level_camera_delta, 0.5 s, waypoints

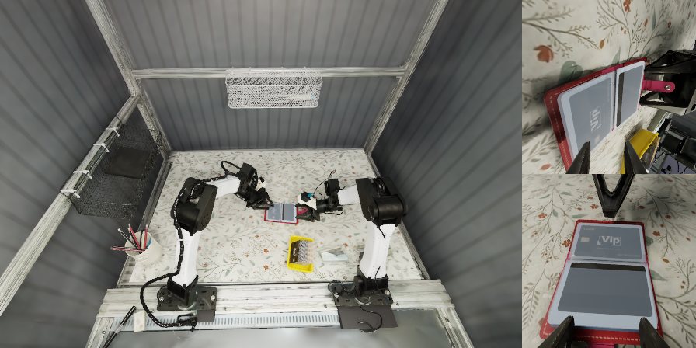R 161 859 492, -87 49 6, 7 -1 100, 53. L 27 826 502, 72 69 -9, 68 -73 -6, 30. Camera 876, -1 77 64, 100 1 0

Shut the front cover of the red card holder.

R500503496498500498499 L504501496500501502501
